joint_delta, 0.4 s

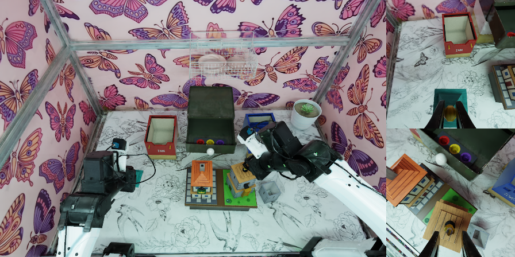R joints 39 74 80 -62 1 0, 252 -106 270, 44 35 -83, 62 -78 0, 28. L joints -4 44 58 -56 2 3, 233 281 274, 74 -9 -66, -13 -99 -1, 13. Camera -123 71 906, 64 0 -77, -1 -100 -1

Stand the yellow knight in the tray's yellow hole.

R505501459543505502499 L500500500500500500494
